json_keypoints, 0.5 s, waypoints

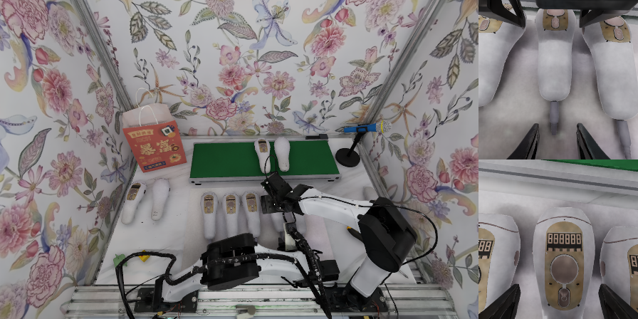R 321 -73 65, 48 7 -87, 16 -99 0, 80. L 184 -102 37, 82 10 -56, 14 -99 2, 37. Camera -136 62 875, 64 1 -76, 0 -100 -1
{"right": {"points": [263.6, -81.6, 170.2, 313.3, -23.4, 65.1, 328.9, -122.3, 65.4]}, "left": {"points": [85.3, -115.0, 104.5, 187.8, -130.7, 37.7, 179.7, -74.2, 36.3]}}

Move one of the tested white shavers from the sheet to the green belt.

{"right": {"points": [262.6, -83.4, 135.8, 313.4, -27.0, 30.3, 327.2, -125.9, 31.4]}, "left": {"points": [97.6, -111.6, 84.2, 201.8, -124.9, 19.8, 193.9, -69.3, 20.0]}}
